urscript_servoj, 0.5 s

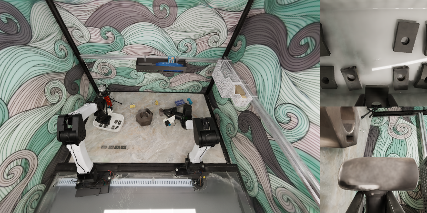R joints -3 97 36 41 -57 -103, 384 -182 155, 55 81 -19, 16 12 98, 20. L joints -4 116 85 -57 1 16, 385 281 53, 4 -2 -100, -33 -94 0, 22. Camera -146 -61 882, 62 -10 -77, -12 -99 3
servoj([-0.0575, 1.6942, 0.6288, 0.7172, -0.9900, -1.8018]) # right
rq_move(200) # right
servoj([-0.0624, 2.0319, 1.4845, -0.9863, 0.0098, 0.2818]) # left
rq_move(195) # left

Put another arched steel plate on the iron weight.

rq_move(255) # right
servoj([-0.2111, 1.9651, 1.6456, -1.1624, 0.0243, 0.2716]) # left
rq_move(224) # left
